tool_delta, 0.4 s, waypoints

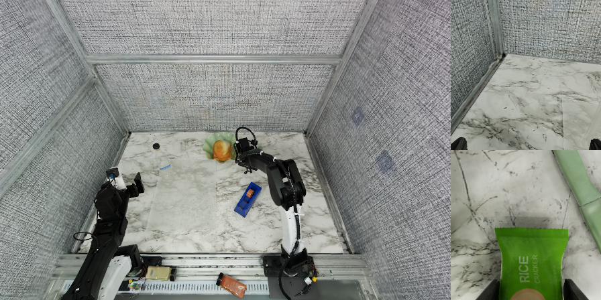R 139 858 614, 20 84 50, 94 -2 -33, 49. L -413 694 421, -20 22 95, 98 0 21, 93. Camera 885, 0 77 64, 100 0 0

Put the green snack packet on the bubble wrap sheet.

R522502454502503501498 L498500501500499500501
